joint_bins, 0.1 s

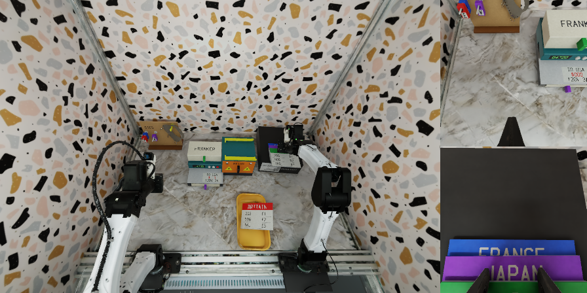R joints -1 117 92 -27 2 4, 535 -314 117, 62 -5 -79, -8 -100 0, 50. L joints 0 53 59 -51 0 0, 268 305 248, 71 0 -71, 0 -100 0, 0. Camera -100 59 905, 63 -2 -78, -1 -100 2

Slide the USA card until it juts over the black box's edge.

128 128 129 128 128 128 135 128 128 128 128 128 128 0
